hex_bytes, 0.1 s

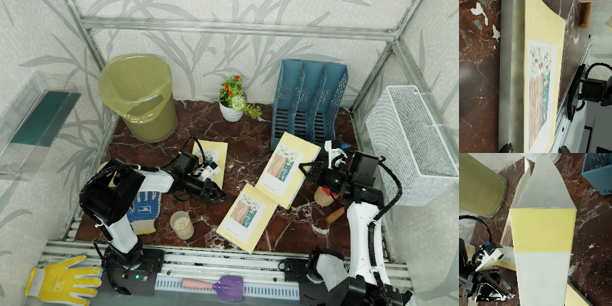R 240 713 401, -58 48 65, 72 68 13, 17. L -26 877 364, 87 44 -23, 41 -90 -16, 28. Camera 938, 0 84 54, 100 0 0

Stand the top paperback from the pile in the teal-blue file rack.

89B80F7DB7C688579BFFF8187E2818832813813B30
